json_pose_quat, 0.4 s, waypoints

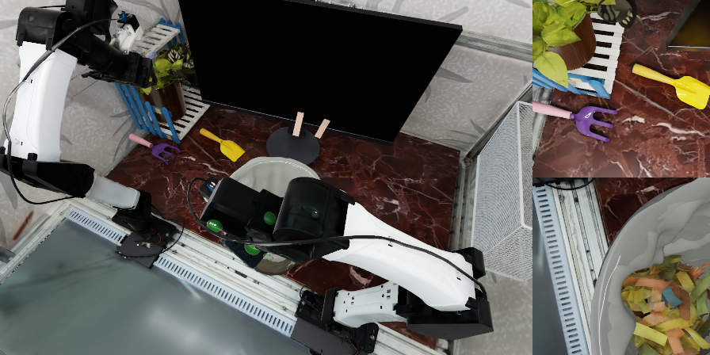R 9 -62 313, 22 45 -87, 96 -23 13, 51. L 231 351 373, 57 12 -81, 19 -98 -1, 69. Camera -172 -191 811, 51 25 -82, 43 -90 0
{"right": {"position": [0.009, -0.062, 0.313], "rotation": [0.108, -0.748, -0.611, -0.236], "gripper": 0.051}, "left": {"position": [0.231, 0.351, 0.373], "rotation": [0.032, -0.947, -0.091, -0.307], "gripper": 0.069}}

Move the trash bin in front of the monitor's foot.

{"right": {"position": [0.008, -0.062, 0.313], "gripper": 0.050}, "left": {"position": [0.233, 0.355, 0.379], "rotation": [0.039, -0.943, -0.098, -0.317], "gripper": 0.070}}
